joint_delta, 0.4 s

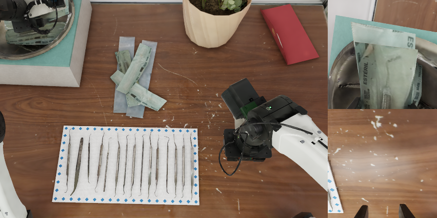R joints 28 81 57 -62 -1 29, 205 -198 88, -1 0 -100, -3 -100 0, 35. L joints 6 130 124 -49 19 83, 578 314 168, 57 -26 -78, -82 -19 -54, 47. Camera -2 -1 850, 40 -1 -92, -1 -100 1

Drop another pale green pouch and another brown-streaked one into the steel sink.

R500500500500500500501 L549514511521599483456
